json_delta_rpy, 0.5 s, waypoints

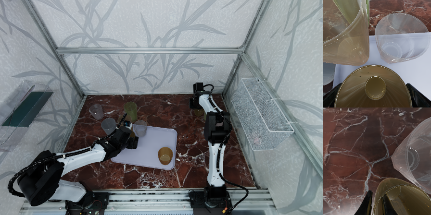R 561 -306 68, 44 -8 -90, -9 -100 4, 16. L 312 126 81, 68 -15 -72, -21 -98 0, 90. Camera -118 -60 883, 64 -1 -77, -1 -100 0

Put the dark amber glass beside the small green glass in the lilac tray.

{"right": {"position": {"x": -2.1, "y": 0.1, "z": -2.0}, "rotation": {"roll": 0.0, "pitch": 0.5, "yaw": 0.0}, "grip": 0.00}, "left": {"position": {"x": 1.4, "y": -1.3, "z": 2.2}, "rotation": {"roll": -0.2, "pitch": -0.2, "yaw": 0.0}}}
